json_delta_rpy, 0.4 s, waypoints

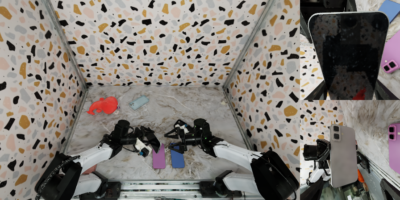R 198 -45 152, 4 95 -30, -28 -27 -92, 93. L 228 52 138, 26 -88 -40, -42 27 -87, 71. Camera -136 61 893, 64 -1 -77, -1 -100 1

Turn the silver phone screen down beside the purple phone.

{"right": {"position": {"x": -0.4, "y": -0.1, "z": 20.2}, "rotation": {"roll": 10.9, "pitch": -8.9, "yaw": 4.9}, "grip": 1.00}, "left": {"position": {"x": 2.7, "y": -28.5, "z": 36.3}, "rotation": {"roll": -11.4, "pitch": -15.7, "yaw": -9.7}, "grip": 0.65}}
